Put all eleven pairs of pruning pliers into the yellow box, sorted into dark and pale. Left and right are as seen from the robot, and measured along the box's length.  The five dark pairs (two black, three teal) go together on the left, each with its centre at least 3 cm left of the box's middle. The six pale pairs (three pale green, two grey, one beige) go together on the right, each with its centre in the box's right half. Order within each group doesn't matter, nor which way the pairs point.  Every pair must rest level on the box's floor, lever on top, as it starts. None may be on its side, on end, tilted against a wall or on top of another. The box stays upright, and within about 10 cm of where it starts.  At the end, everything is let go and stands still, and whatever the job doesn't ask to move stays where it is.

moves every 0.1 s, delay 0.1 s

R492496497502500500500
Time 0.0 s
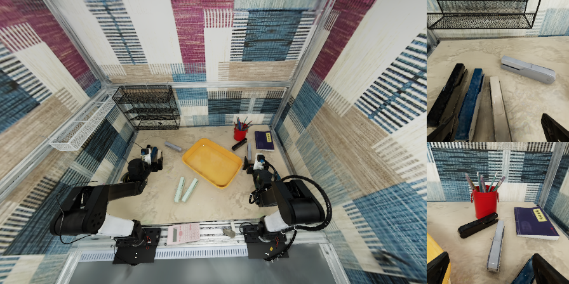C552 R556669356502510599600501497094 L402678362501541591600501499094

R484493494504500500500
R473488490506501501488
R467483487508502502488
R474480488509504502494
R477479487504507504487
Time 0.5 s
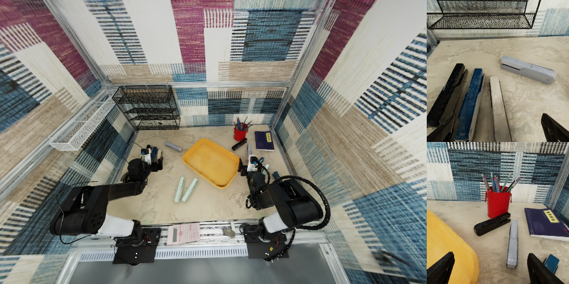C552 R544668353497509600600500503082 L402678362501541591600501499094

R478479487499510505487
R474481486494510506493
R474490488486512505490
R475504487478513504490
R484513488478513501495
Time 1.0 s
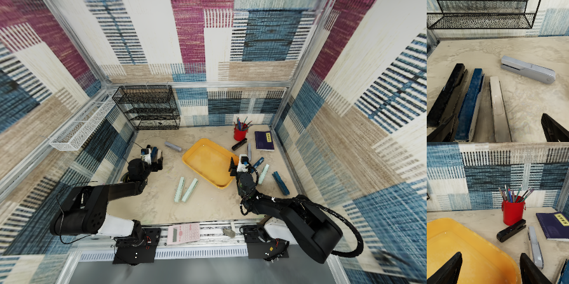C552 R528658348498509600600509501063 L402678362501541591600501499094

R485517486476513500491
R484519483474512500491
R476513481473511502487
R476512480472511503492
R480518479471510502500
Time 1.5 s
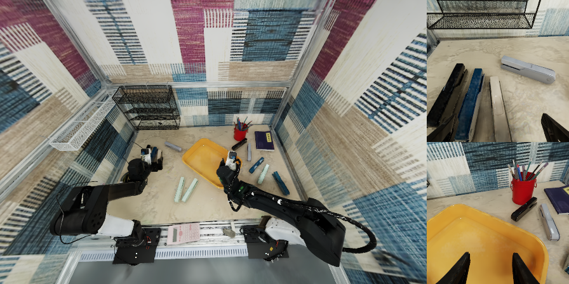C552 R513657344503535594598515491046 L402678362501541591600501499094

R483520476470510501500
R483519475470509502500
R479517475470507503500
R478516474470506504500
R477516473470505504500
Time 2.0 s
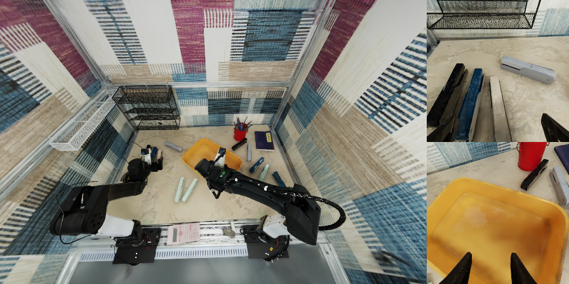C552 R500659340506564577596517478044 L402678362501541591600501499094

R476515472470505503500
R475515472470505503500
R473515472470504503500
R473515471470504503500
R471516469470504502500
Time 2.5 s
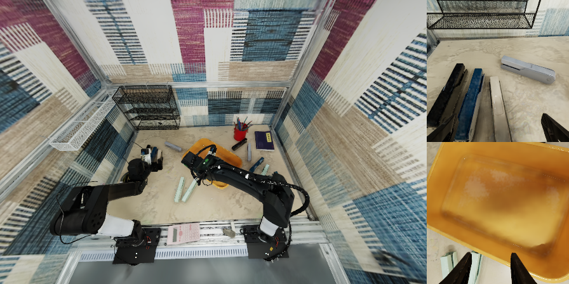C552 R486663335502586552593517468044 L402678362501541591600501499094

R469516468470504502500
R471518469475503499500
R476517470480503496500
R482515473485502494500
R486511477488502494500
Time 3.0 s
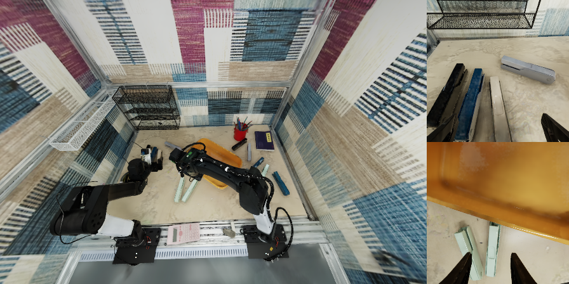C552 R470668328498596527591513460044 L402678362501541591600501499094

R496507483492502494500
R499506486494501494500
R500506487495501493500
R497507488496500493500
R497508489496500493500
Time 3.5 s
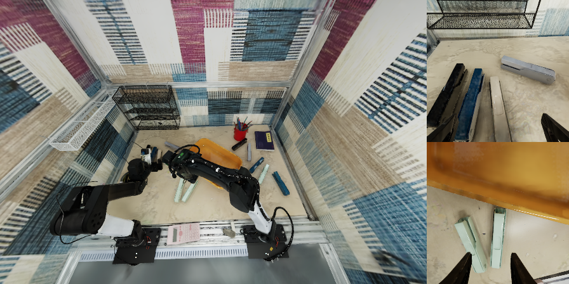C552 R465671325500598520591508458044 L402678362501541591600501499094

R500508489496500493500
R501507490496501493500
R501506490496500494500
R501505490496500494500
R504504490497500494500
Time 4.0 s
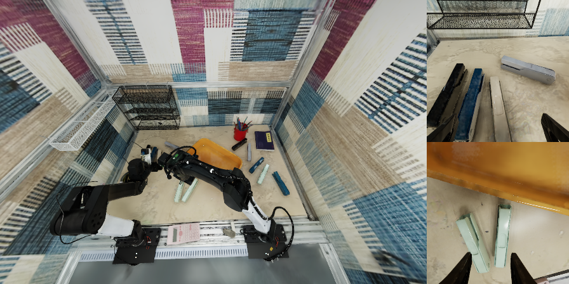C552 R461673324502598518591506458044 L402678362501541591600501499094

R505503492497500494500
R507503492498500495500
R507503493498500495500
R507504493498500495500
R507504493498500495500
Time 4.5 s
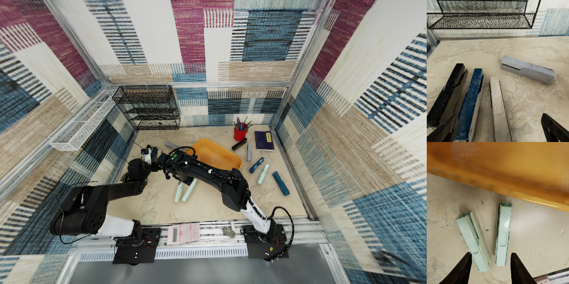C552 R461673323503598517591505458044 L402678362501541591600501499094

R506503494498500495500
R505503496499500496500
R503502499
hold
R501498501
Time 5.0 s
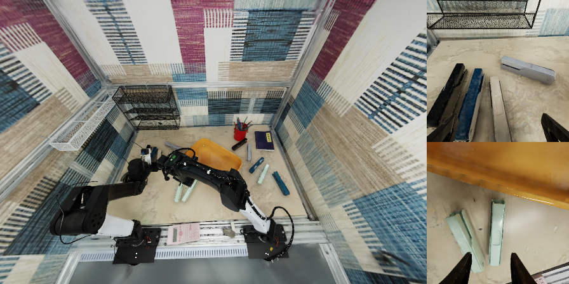C552 R462674321507599515591500458044 L402678362501541591600501499094

R500498502
R500498502
R500498502
R500499502
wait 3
R502511503500502501500
R504522504500504501500
R506530505500504501500
R503526506501504502500
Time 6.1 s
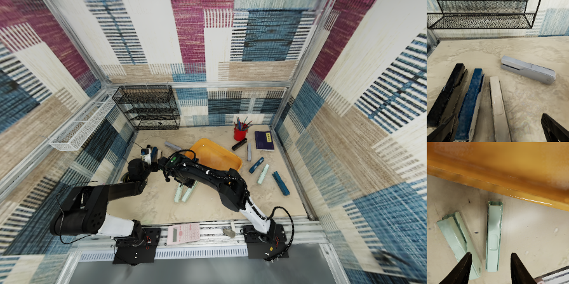C552 R464679320511598514590496457044 L402678362501541591600501499094

R498513508502503505500
R496508508502503506500
R497508506502502505500
R498507504501502504500
R498506504501501503500
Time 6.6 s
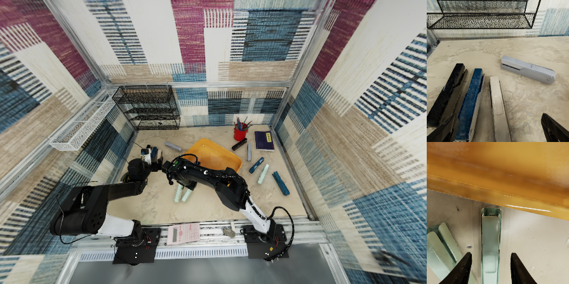C552 R464687321511598514590497456044 L402678362501541591600501499094

R498505504501501503500
R500507503
R502507502
R502507502
R501507502
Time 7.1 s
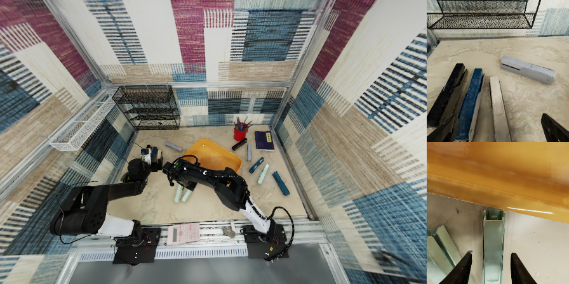C552 R464690321509598515589498455044 L402678362501541591600501499094

R501507502
R502505502
R502503502
R502503502
R503502502
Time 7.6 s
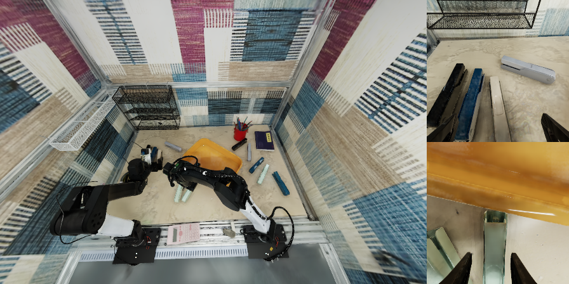C552 R463691321508598515589499455044 L402678362501541591600501499094

R503502502
R502502501
hold
hold
R499498499
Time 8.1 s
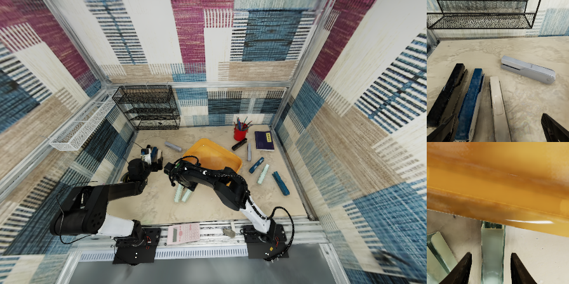C552 R464692322509598515589499455044 L402678362501541591600501499094

R500498499
R500498499
R500498499
R499497500
R499497500
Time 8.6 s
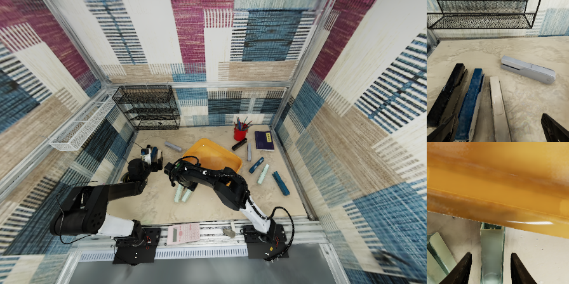C552 R464693322509598515589499455044 L402678362501541591600501499094

R499497500
R499497500
R499497500
R499497500
R499497500
R499497500
R499497500
R499497500
R500498500
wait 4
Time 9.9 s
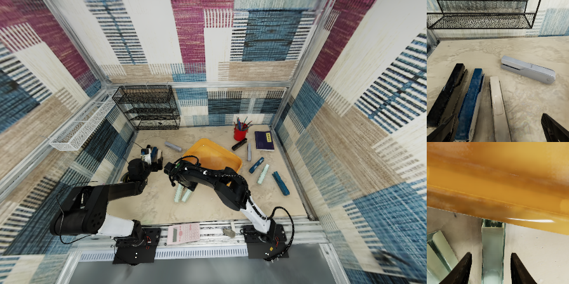C552 R464692322508599515589500455044 L402678362501541591600501499094

hold
R500500500500500500460
R500500500500500500460
R500500500500500500477
R500500500500500500482
R500501500500500500482
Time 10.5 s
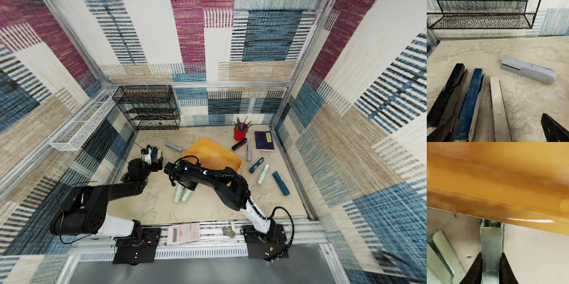C552 R464692322508599515589500455019 L402678362501541591600501499094

R500501500500500500482
R500491500 L496497506494500500481
R500481500 L491495512487501500481
R499467498 L487490520482502500460
R499457496 L483489521478502500468
R502466495 L489500509480503500484
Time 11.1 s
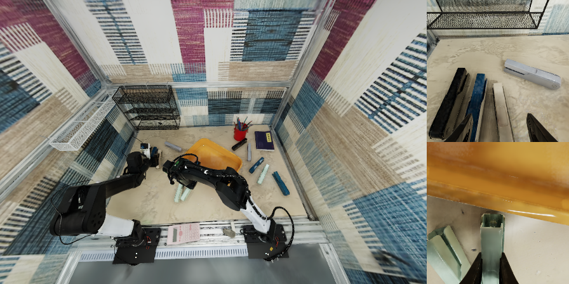C552 R463686323507599515589501455019 L400673369500548588600501499053

R504465493 L491513503477503500490
R505465490498501497490 L492522500474504500490
R503467489498501497490 L491518503476503500494
R505478491498496496490 L488508509476503500500
R510493492497492493490 L487507509474504500500
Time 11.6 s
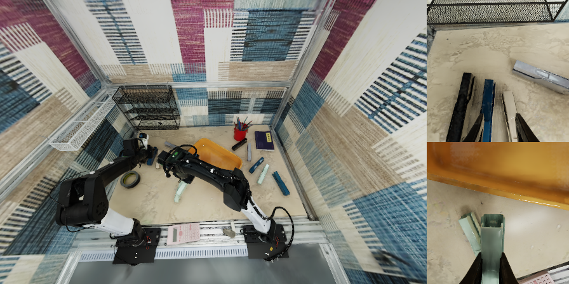C552 R462668323502598518588506454019 L395672376501566575600501498035

R515499499497485492490 L485510510471504500500
R517495507498479494490 L486514505469504499500
R520491515499475496490 L492517493475503499500
R525489521500473497490 L498517484481503499500
R528491525500472497490 L501516479487502499500
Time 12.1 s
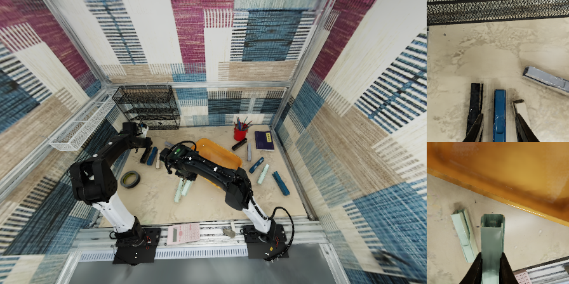C552 R468665324506599516596499471019 L389671385502583556600501495035

R526494526501470498490 L500510486492502499500
R525500528501469498490 L499505493496501499500
R524502529501468498490 L499504496497501499500
R523504531501468499490 L499502498
R523504532501468500490 L499501499
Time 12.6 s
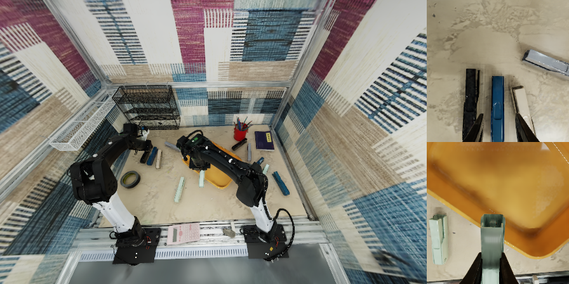C552 R482662335505599516600495501019 L390674380503587549600500494035

R513504522501475500490
R513504523502475500490
R515506525502474501490 L500499502
R511506520502478501490
R515506524502478501490
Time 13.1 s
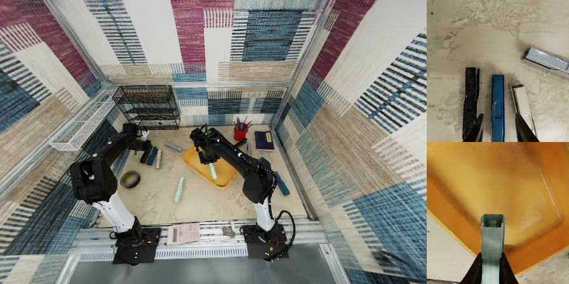C552 R492663345502599516596494528019 L389674380504588548600500493035

R517506528503476501490
R512507523502479501490
R514508524502478501490
R517510527502476501490
R513510523502479501490
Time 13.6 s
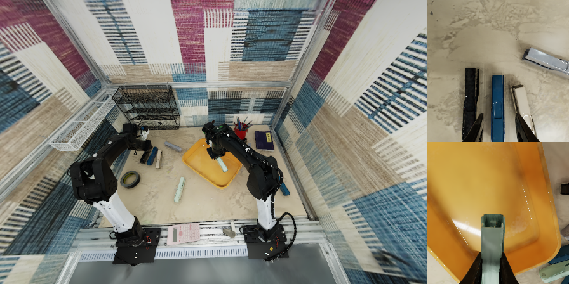C552 R502664354499599517587493548019 L390674380504588548600499493035

R513512523502479501490
R510514521502480501490
R509515520501480501490
R505516517501483501490
R503517515500485501490
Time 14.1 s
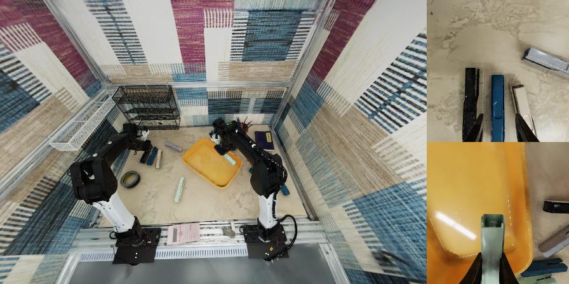C552 R511665362496598518576491565020 L389674380504588548600499493035

R501519514500487501490
R500520512499489501490
R499521511498491500490
R499523510498492500490
R499523511498492500490
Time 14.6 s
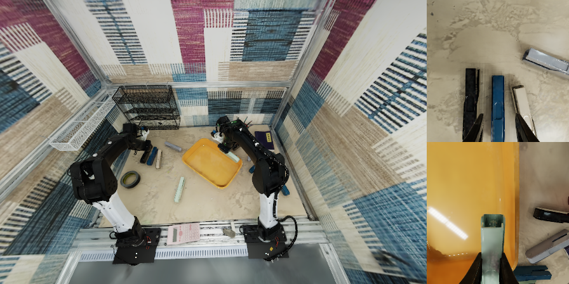C552 R514665365494598520568490573020 L389674381504587549600500493035

R499522511498492501490
R498521510498494501490
R495520508498495501490
R493519507498496501490
R492518506498497502490
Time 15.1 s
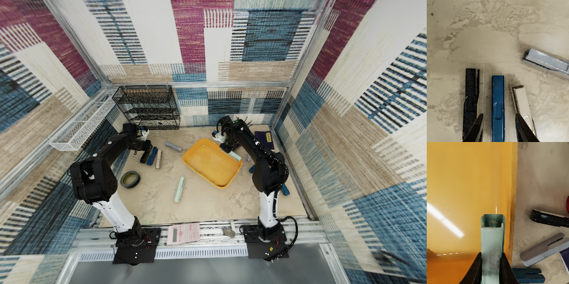C552 R516666367493598519564489576020 L389674381504587549600500493035

R492518506498498502490
R492518506498498502490
R494516505
R496510502
R498503500
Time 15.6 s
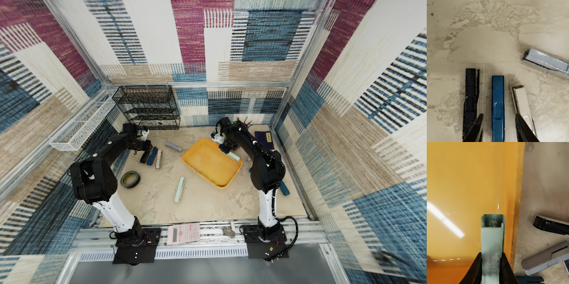C552 R515670369492598517562492578020 L389674381504587549600500493035

hold
hold
R501500498
hold
hold
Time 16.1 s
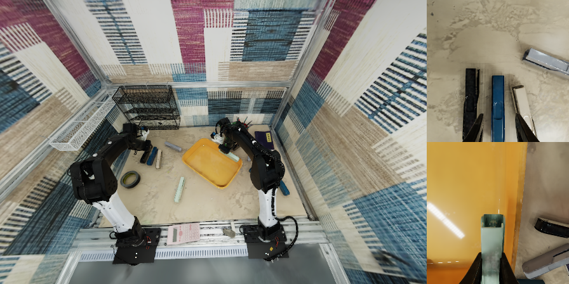C552 R514671369491598517562492578020 L389674381504587549600500493035

R501498500
R501498500
R501498500
R500498500
R500498500
R500498500
R501498500
hold
R500498500
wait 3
R500510500 L500511506
R500522500 L499523512
R500531500 L499530517
R500531502 L500530517
R498519506504499501490 L501517514
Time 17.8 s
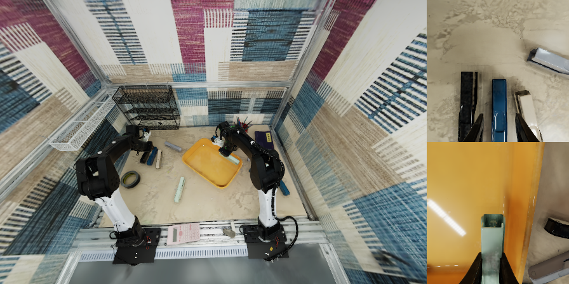C552 R515678367492599514562494578020 L389682383504588547600499493035

R497516508504499501490 L502510511503500501500
R497516508504500501490 L502507508504500501500
R498515506503500501490 L502508506503500501500
R499516504 L503513501
R499515504 L504516498
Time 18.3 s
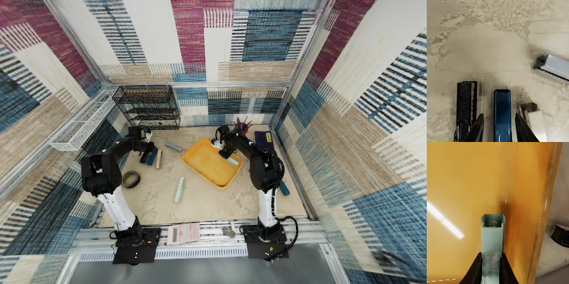C552 R515684367491598516562493578020 L388686387503587550600500493035

R499515504 L504516497
R500514503 L503513498
R500516502 L503512498
R500518501 L504512497
R500519501 L504514497
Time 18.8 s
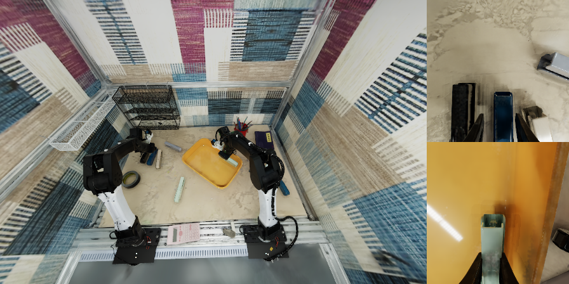C552 R514686368491598517562492578020 L388689387503586550600500493035

R500516501 L504512496
R500514501 L504510496
R500513501 L504508496
R501513500 L504507496
R501513500 L504507496
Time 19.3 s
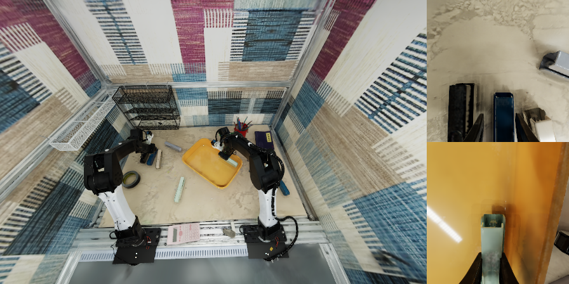C552 R514687368490598518562491578020 L388690387503586550600500493035

R501513499 L504507496
R501512500 L503506496
R501508499 L502504498
R501503501 L502502499
hold
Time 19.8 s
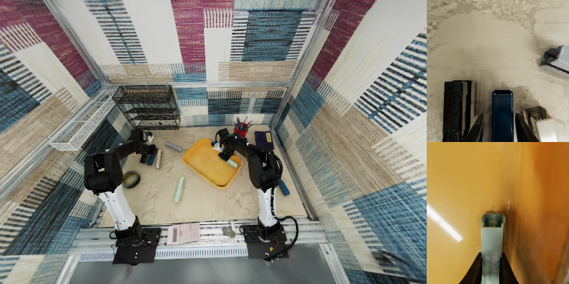C552 R514691368491598517562492578020 L389692386503587549600500493035

hold
hold
hold
R500500501500500500514 L500500500500500500466
R500500500500500500506 L500500500500500500466
R500500500500500500505 L500500500500500500482
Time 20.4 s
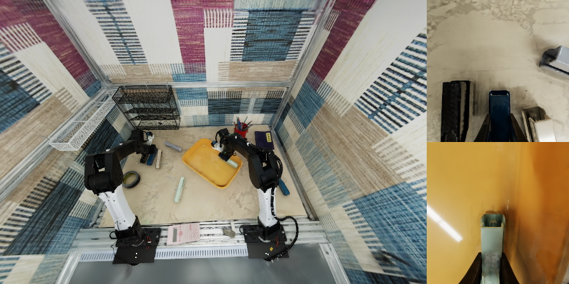C552 R514691368491598517562492578024 L389692386503587549600500494019

L500500499500500500482
L500500499500500500482
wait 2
R499490498 L500491499
R499481498 L500482499
R499463498 L499470495
R499446499 L499457491
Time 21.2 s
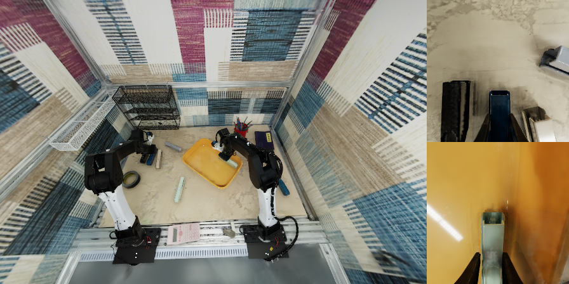C552 R515689368491598516562492578026 L389692386504587549600499494019

R500446498501502501500 L503448492501496501490
R503453494500503501500 L506440496503493501490
R508465491499508502500 L512439499505488502490
R511469493500513504500 L519445497505486501490
R517470499502518507500 L524453493504484501490
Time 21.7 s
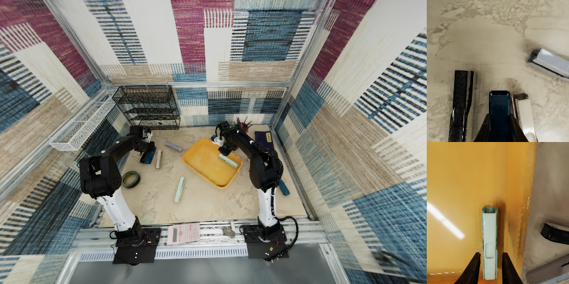C552 R515678369492598516563493577026 L392681383500589546600500500019

R523470504504523510500 L524458492503482501490
R528473506505525511500 L523460492504481501490
R529477507506526512500 L523461492504480501490
R528480510507526512505 L524463492505480501490
R527482512509526512505 L524463492505480502490
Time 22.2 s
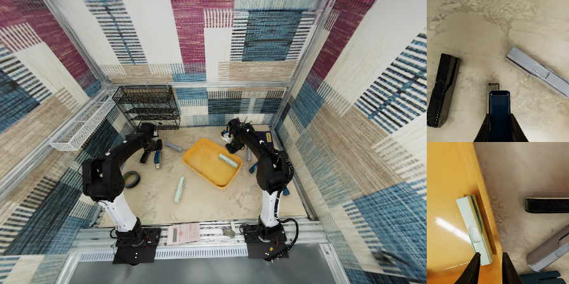C552 R526674370490598519582497556026 L405675379491590544599502516019

R529482515510526512507 L525466491506480502490
R529482516511525512500 L525467490506479502490
R531482518512525511512 L526470489505479501490
R531482518513525510510 L526471488505479501490
R532483519514525510505 L526476488504479501490
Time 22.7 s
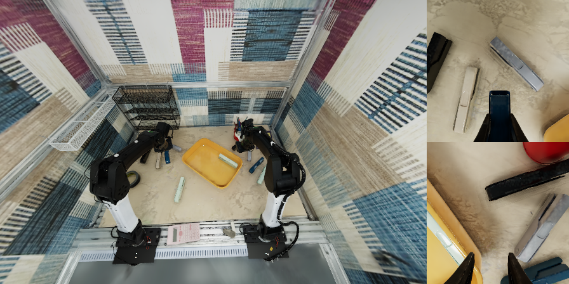C552 R541676374489595528596503527041 L421670376482589543594503535019

R532483520514525509500 L526485487502479502490
R533483521515526508500 L526492486501479503490
R533483521516526508500 L525497485500479503490
R530483519515524506500 L526497483500479503490
R528482519515522505500 L527495484500478503490
